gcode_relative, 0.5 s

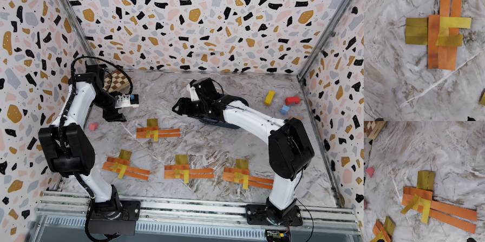R 371 53 168, 34 66 -67, 22 -75 -63, 64. L 353 290 172, 19 -33 -92, -98 -15 -15, 63. Camera -143 18 893, 54 3 -84, 3 -100 -2

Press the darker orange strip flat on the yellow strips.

T1 G91 G1 X0.3 Y0.0 Z0.3 A0.0 B0.0 C0.0 S63.9
T2 G91 G1 X0.0 Y0.0 Z0.0 A0.0 B0.0 C0.0 S63.9
